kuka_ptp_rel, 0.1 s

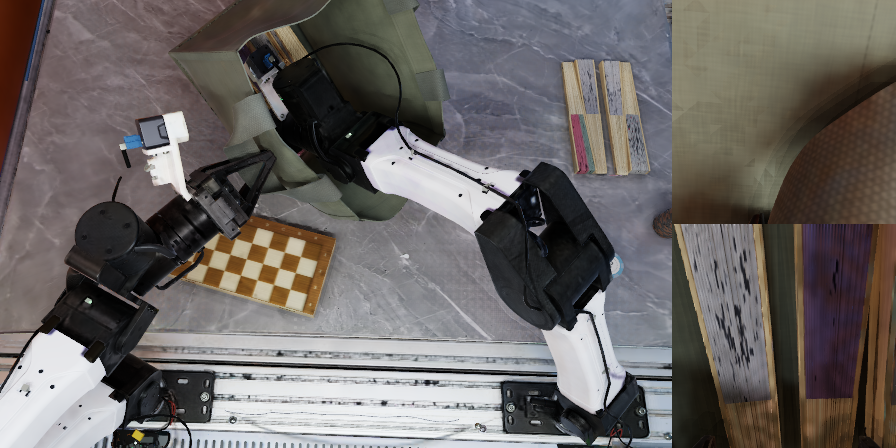R joints 48 128 95 -6 0 3, 412 137 85, 54 56 -63, 70 -71 -4, 64. L joints -26 44 22 19 18 -50, 256 119 252, 72 -70 -2, -43 -47 77, 18. Camera -2 22 817, 31 2 -95, 3 -100 -1

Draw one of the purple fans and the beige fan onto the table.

R: PTP_REL {A1 0.03, A2 0.33, A3 0.21, A4 0.04, A5 0.02, A6 0.02}
R: GRIP(65.1)
L: GRIP(0.0)
